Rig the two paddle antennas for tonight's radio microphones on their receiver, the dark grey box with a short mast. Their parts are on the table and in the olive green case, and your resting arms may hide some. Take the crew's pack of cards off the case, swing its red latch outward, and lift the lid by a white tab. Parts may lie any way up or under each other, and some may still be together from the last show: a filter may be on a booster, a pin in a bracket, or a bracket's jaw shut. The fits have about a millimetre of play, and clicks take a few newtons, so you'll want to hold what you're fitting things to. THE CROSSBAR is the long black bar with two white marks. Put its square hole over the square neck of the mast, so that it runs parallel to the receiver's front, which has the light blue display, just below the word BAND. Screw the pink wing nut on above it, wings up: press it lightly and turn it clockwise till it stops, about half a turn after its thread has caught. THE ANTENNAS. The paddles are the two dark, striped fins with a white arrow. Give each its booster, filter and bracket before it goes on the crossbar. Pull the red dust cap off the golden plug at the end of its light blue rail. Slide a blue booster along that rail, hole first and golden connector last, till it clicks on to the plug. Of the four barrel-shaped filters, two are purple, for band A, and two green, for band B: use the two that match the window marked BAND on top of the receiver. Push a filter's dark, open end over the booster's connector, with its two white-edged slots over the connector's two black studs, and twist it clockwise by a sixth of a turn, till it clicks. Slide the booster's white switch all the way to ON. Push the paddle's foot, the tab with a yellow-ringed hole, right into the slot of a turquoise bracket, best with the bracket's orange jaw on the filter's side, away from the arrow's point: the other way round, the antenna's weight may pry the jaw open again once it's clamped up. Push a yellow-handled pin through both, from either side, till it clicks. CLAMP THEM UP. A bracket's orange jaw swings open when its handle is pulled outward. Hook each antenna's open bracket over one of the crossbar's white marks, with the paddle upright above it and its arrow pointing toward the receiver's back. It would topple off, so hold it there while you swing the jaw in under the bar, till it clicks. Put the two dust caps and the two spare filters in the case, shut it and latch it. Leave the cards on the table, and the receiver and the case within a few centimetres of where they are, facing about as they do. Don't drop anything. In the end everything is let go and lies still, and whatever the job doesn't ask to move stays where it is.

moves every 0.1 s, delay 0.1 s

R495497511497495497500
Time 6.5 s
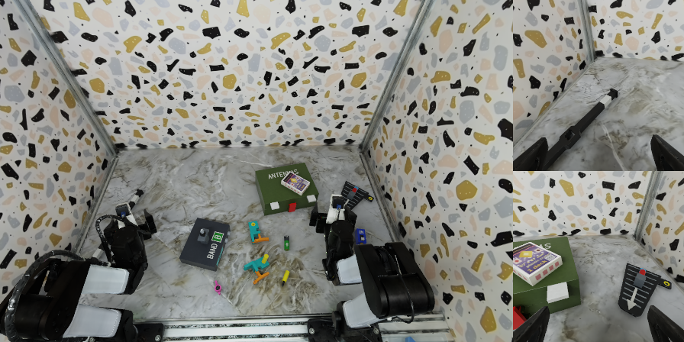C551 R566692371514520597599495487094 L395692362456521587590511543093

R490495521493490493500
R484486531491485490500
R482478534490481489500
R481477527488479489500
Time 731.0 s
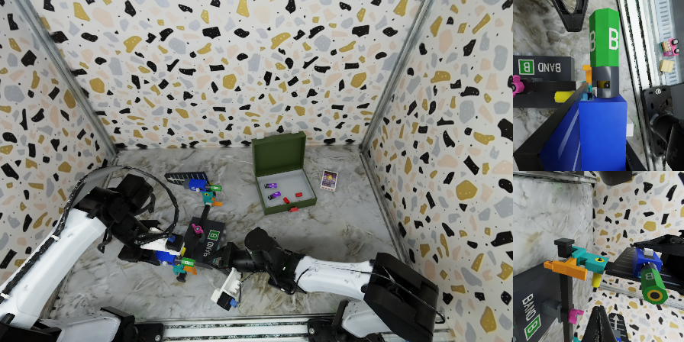C551 R466677318405530513470405498000 L438670318530595491481497402032

L499498501
L499498500
hold
hold
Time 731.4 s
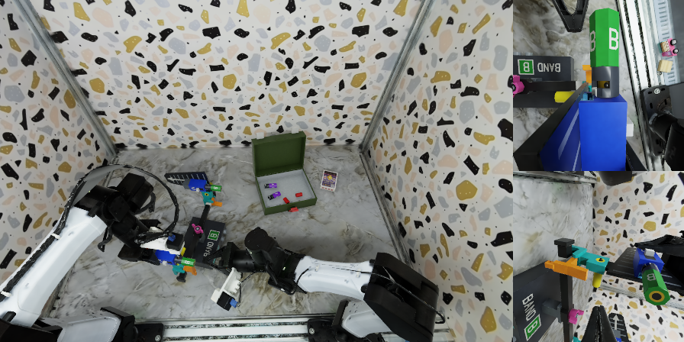C551 R466677318405530513470405498000 L438670318529595490481496402032

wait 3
L499500500502500500490
L499500499504500500490
L499500499504500500490
L499500499503500500490
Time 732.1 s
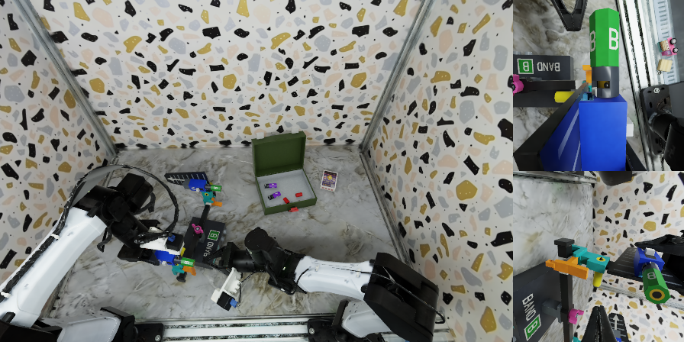C551 R466677318405530513470405498000 L438670318529595491481497402032

hold
L500503500
L500503500
L500503500
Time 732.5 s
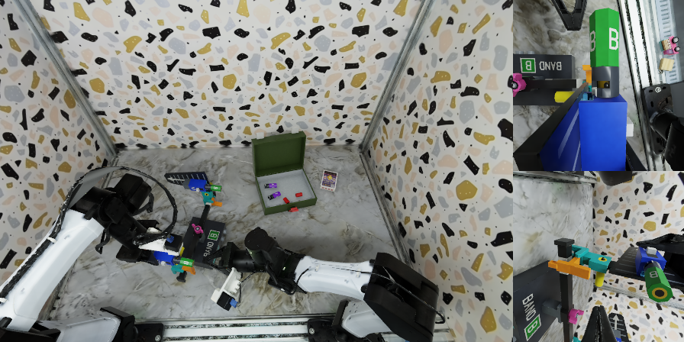C551 R466677318405530513470405498000 L437669318529595493481498402032

hold
hold
hold
hold
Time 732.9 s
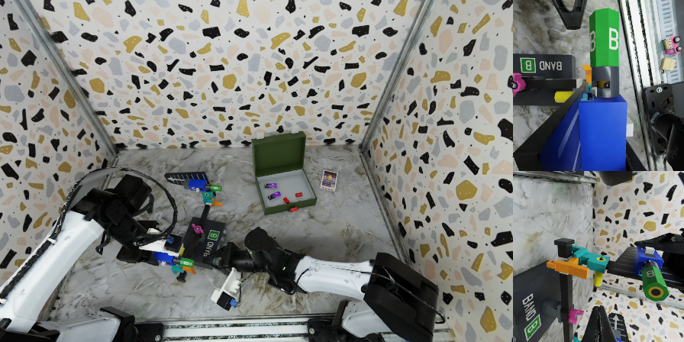C551 R466677318405530513470405498000 L437670318529595493481499402032

hold
hold
L500500500499500501490
L499499501498500501490
L499499501
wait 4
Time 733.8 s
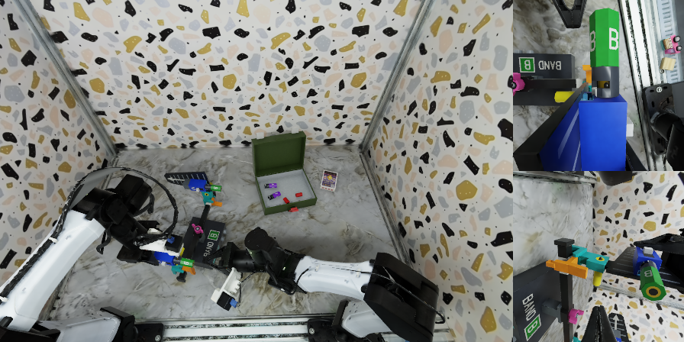C551 R466677318405530513470405498000 L437670318528596492481498402032

L500498501
L500498500
hold
hold
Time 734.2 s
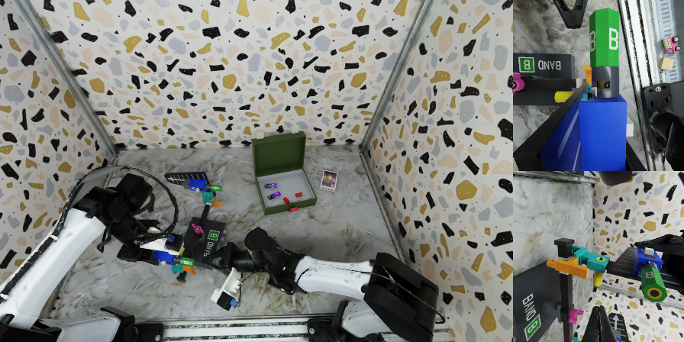C551 R466677318405530513470405498000 L437670318528596492481497402032

hold
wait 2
L499500502499500501490
L499500503498500501490
L499500502
